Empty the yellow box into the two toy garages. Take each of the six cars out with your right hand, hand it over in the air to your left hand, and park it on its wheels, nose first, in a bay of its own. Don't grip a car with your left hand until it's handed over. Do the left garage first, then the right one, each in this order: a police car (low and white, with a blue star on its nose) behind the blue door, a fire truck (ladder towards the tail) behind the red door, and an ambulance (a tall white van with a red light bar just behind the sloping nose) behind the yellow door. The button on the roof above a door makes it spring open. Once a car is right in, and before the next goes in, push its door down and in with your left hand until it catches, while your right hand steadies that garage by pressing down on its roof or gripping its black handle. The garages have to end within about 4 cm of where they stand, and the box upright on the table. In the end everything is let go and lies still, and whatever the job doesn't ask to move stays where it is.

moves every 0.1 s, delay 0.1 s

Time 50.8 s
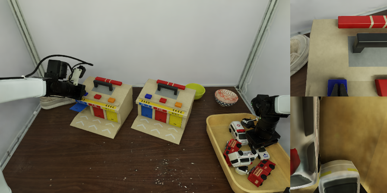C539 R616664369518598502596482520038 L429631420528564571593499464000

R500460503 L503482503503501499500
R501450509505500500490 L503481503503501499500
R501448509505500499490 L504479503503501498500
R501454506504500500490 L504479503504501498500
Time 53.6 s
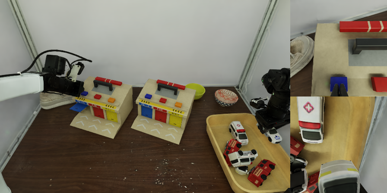C539 R616637370518598504596481519038 L428626420527565571594499465000

R500503499 L502499501
R500503499 L501501500
R500503499
R500503499 L500502499
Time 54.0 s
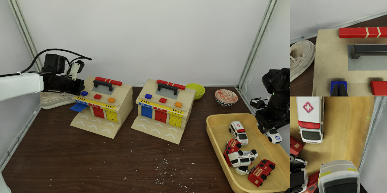C539 R616637370518598504596481520038 L429625421528563573593499464000

R500503499 L500503499
R500503499 L500502499
R500502499 L500502499
R500502499 L500502499
L499502499
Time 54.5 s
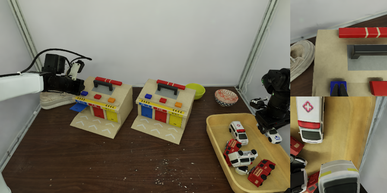C539 R616637370518598503596482520038 L429625421528563573593499464000

L499502499
L499502499
R490504505502492501490 L500502499
R481508511504485503490 L500502499
R472511516505478504490 L500502499
R466512521507474506490 L500502499
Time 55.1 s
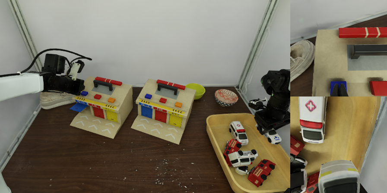C539 R615639370517598504595482525038 L429625421528563573593499464000

R463511525508472506490 L500502499
R463512526509472506490
R463513526509471506490
R463513526509471507490
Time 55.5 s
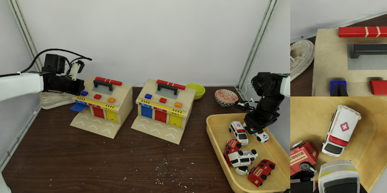C539 R605642374510599512587485547038 L429625421528563572593499464000

R463512527509471507490
R462511527509471507490
R460512527509471507490
R459512525509471508490
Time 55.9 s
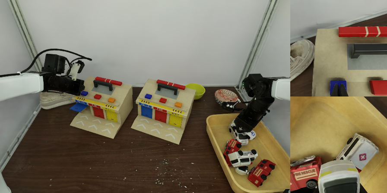C539 R597646380501598518573487567038 L429625421528563572593499464000

R462511523509473507490
R465508522509475507490
R472513517508480506490
R478516514506485505490
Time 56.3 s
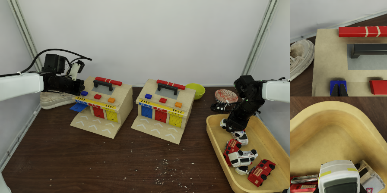C539 R588650385492597522556487582038 L429625421528563572593499464000

R483518510505490504490
R485516508504492504490
R487516507504494504490
R488519507504495504490
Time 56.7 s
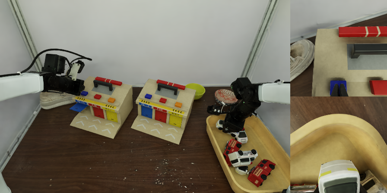C539 R586653386489597523549486586038 L429625421528563572593499464000

R488522507504496504490
R489524507503496504490
R490516506503497503490
R490505509505497503490
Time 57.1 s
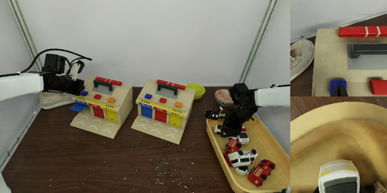C539 R585660386488597521548487587038 L429625421528563572593499464000

R490501508505498503490
R491501505504498503490
R491501504503498503490
R491500503502498503490
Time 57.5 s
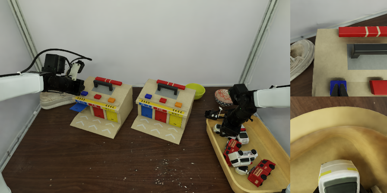C539 R585661387487596524548485587038 L429625421528563572593499464000

R491500503502498503490
R491500502502498503490
R492500502502498502490
R494500501
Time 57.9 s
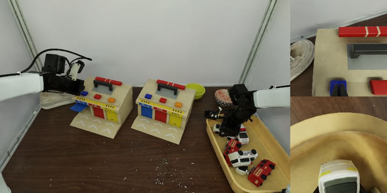C539 R584661388486596524547485587038 L429625421528563572593499464000

R497499501
hold
hold
hold
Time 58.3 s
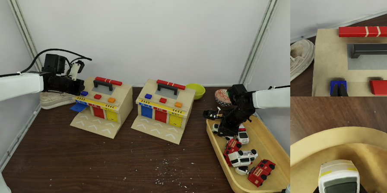C539 R583661388484596525546485587038 L429625421528563572593499464000

hold
R501500500500500500522
R501500500500500500522
R501500500500500500521
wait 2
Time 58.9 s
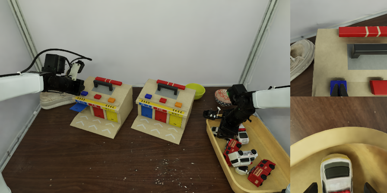C539 R583661388484596525546485587058 L429625421528563572593499464000

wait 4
R503483495
R506467490
R508455487499504502500
R510445488499509503500
R509455495497516505500
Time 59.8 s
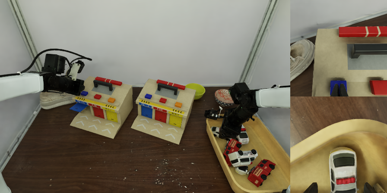C539 R584653385484596524547486587058 L429625421528563572593499464000

R508471497494522507500
R506485496491526509500
R506491496490529509500
R505490500491530510500
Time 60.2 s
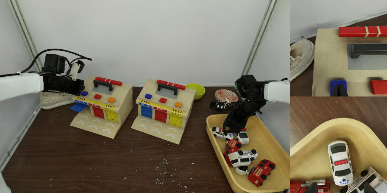C539 R585648384483596522560492580058 L429625421528563572593499464000

R504490503492531510500
R505491503491531510500
R505492503491532509500
R505492503490532509500
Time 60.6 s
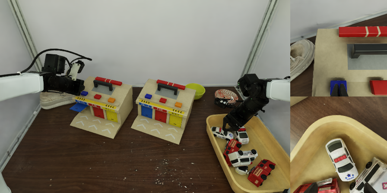C539 R586647383480596520578503562058 L429625421528563572593499464000

R505492503490532509500
R505492503490531509500
R505493503490531509500
R505493502490531509500
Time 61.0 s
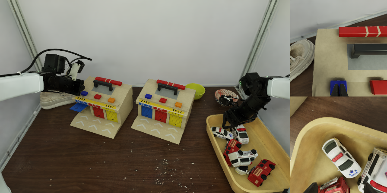C539 R587646384478596517592515535058 L429625421528563572593499464000

R505492502490532508500
R505492503489532508500
R505492503489532508500
R505492503489531508500
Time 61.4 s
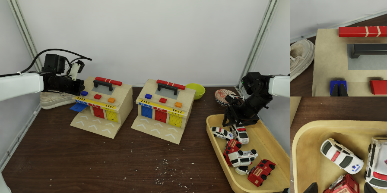C539 R588645384475596514597524509058 L429625421528563572593499464000

R505493502489531508500
R505492501489531507500
R505492502489531507500
R506492502488531507500
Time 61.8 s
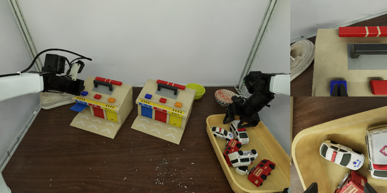C539 R589644384473595512595529485058 L429625421528563572593499464000

R506492502488532507500
R506492502488532507500
R505492501488531507500
R505492501488531507500
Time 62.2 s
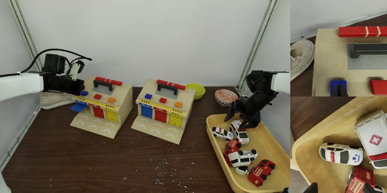C539 R590644384470595510583531455058 L429625421528563572593499464000

R506492502487531506500
R506493501487531506500
R506492501487531506500
R506492500487531506500
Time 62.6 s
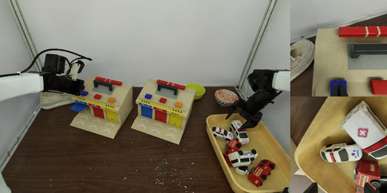C539 R591643385467594509567530432058 L429625421528563572593499464000

R506492500486531506500
R506492501486531506500
R506493500486531506500
R506493500486531505500
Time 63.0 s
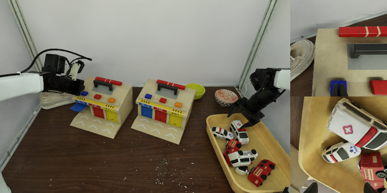C539 R592642385465593508548526416058 L429625421528563572593499464000

R506492499485531505500
R505492500485531505500
R506492500485531506500
R506492499485531506500
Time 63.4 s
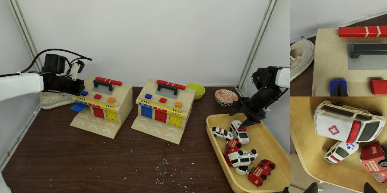C539 R593641385462592507524517405058 L429625421528563572593499464000

R506492498484531505500
R506492499484531505500
R505492498484530505500
R505493498483530505500
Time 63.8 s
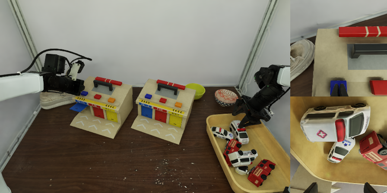C539 R594640385459591507495505400058 L429625421528563572593499464000

R506493497483530505500
R505492498483530505500
R505492497483531505500
R504493497486524504500
